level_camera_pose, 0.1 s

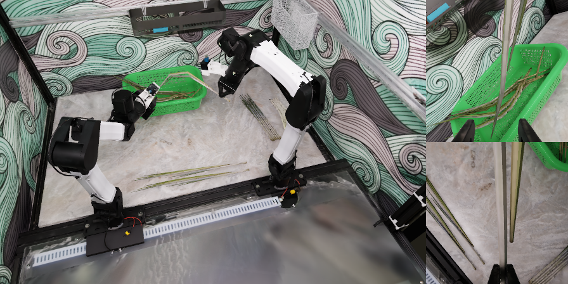R 35 661 805, -35 93 14, 39 1 92, 6. L -244 722 868, 30 17 94, 75 57 -34, 41. Camera 929, 0 75 66, 100 0 0
R509665451465593514539501592006 L439680467530517594575557466041

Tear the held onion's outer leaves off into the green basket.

R509664452464592515539500592003 L441680467529517594576555467042
